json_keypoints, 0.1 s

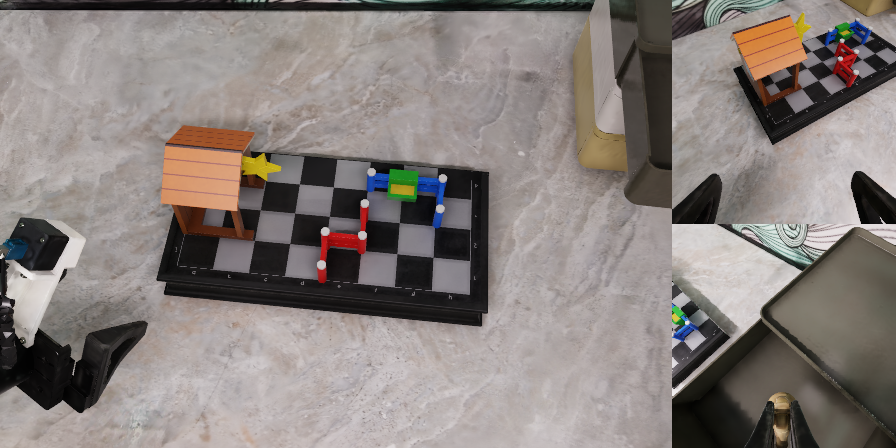R 417 -380 249, 56 43 -71, 60 -80 -1, 11. L 227 213 147, 68 -47 -56, -57 -82 -1, 92. Camera -24 -11 731, 50 1 -87, 1 -100 -1
{"right": {"points": [350.3, -432.4, 334.1, 407.8, -368.1, 249.2, 426.4, -392.8, 248.9]}, "left": {"points": [145.4, 268.9, 214.6, 195.6, 166.7, 146.9, 259.2, 258.9, 147.6]}}

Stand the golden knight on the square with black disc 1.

{"right": {"points": [344.6, -432.9, 344.7, 406.0, -373.6, 259.8, 418.1, -389.5, 259.8]}, "left": {"points": [145.5, 268.9, 214.7, 195.6, 166.6, 147.1, 259.5, 259.1, 147.8]}}
